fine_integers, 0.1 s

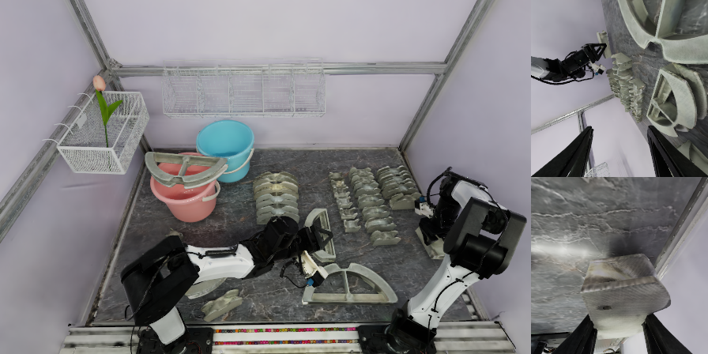R 274 -504 49, -19 -13 -97, 18 -98 9, 50. L 236 -110 143, 36 -85 -38, 10 44 -89, 66. Camera -122 62 864, 64 -1 -77, -1 -100 0
27408,-50371,4856,30026,2609,-3116,5031,23614,-11029,14278,-1594,23398,-14913,6616

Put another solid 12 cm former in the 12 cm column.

27271,-47040,9349,30840,211,-2416,964,23625,-11008,14269,-1587,23391,-14911,6674
